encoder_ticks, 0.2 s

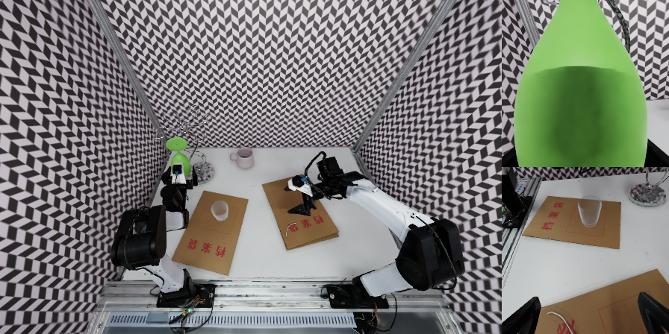R joints 16 91 69 -44 -55 -62, 293 -76 176, -1 84 -54, 100 0 -3, 93. L joints 10 100 31 72 2 11, 448 382 175, 99 15 4, 15 -97 -20, 93. Camera -42 66 798, 63 1 -78, 0 -100 -1
2232,3089,2831,1545,1428,1343,93,2165,3181,2406,2862,2068,2178,93

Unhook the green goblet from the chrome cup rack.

2232,3089,2831,1545,1428,1343,94,2161,3179,2404,2872,2058,2176,94
